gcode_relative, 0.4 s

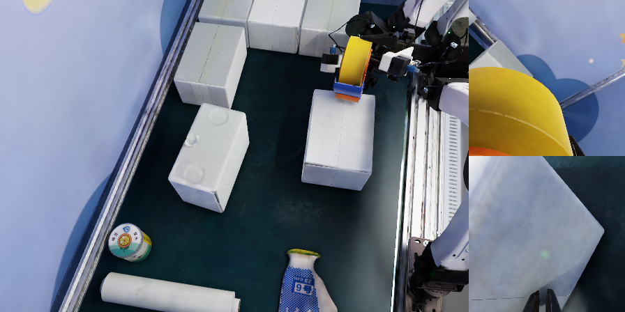R 237 -119 57, 32 81 -50, 48 -59 -65, 4. L 226 -122 263, 99 -12 0, -6 -56 82, 34. Camera 304 477 896, 19 -40 -90, -96 -25 -10

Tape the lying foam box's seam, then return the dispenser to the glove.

T1 G91 G1 X-2.9 Y-16.7 Z-0.5 A-1.5 B0.3 C-0.6 S3.8
T2 G91 G1 X65.8 Y56.6 Z23.8 A9.0 B-2.1 C-2.0 S19.8
